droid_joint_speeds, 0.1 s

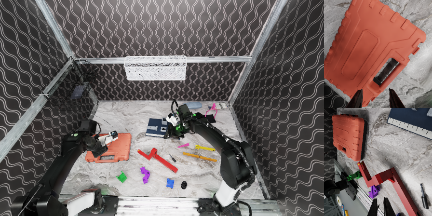R joints 26 101 81 -49 -38 19, 311 -40 169, -1 68 -73, 24 -71 -67, 9. L joints 2 69 56 -59 4 56, 250 307 149, 31 -4 -95, -77 -60 -22, 38. Camera -82 -44 870, 66 4 -75, 3 -100 -3

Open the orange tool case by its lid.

[0.11, 0.21, 0.00, 0.30, -0.19, 0.16, 0.91, 0.00, -0.06, -0.14, 0.04, -0.03, 0.21, 0.61]
